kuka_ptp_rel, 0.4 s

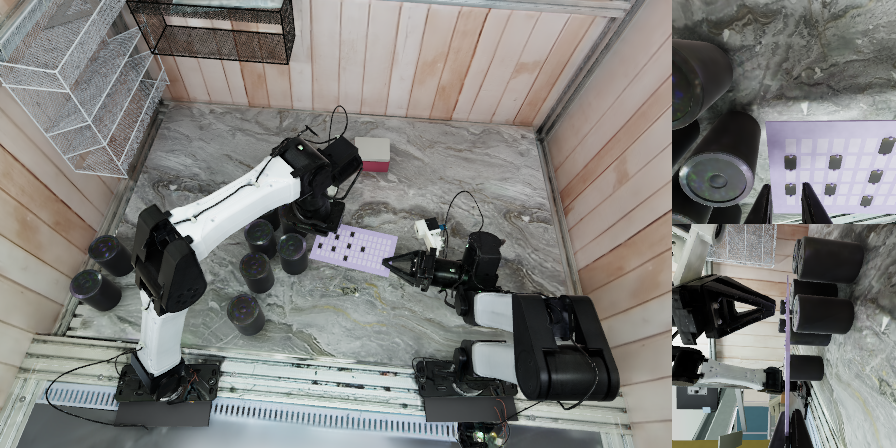R joints -1 75 7 45 -76 61, 209 -146 124, 25 96 -9, 7 -11 -99, 1. L joints -48 117 111 -78 1 -30, 275 -6 144, 6 -8 -100, -31 -95 6, 19. Camera -120 -24 871, 49 -2 -87, -2 -100 1

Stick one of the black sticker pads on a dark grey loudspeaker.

R: GRIP(0.0)
L: PTP_REL {A1 -0.10, A2 0.35, A3 -2.18, A4 2.55, A5 -0.18, A6 0.63}
L: GRIP(18.5)
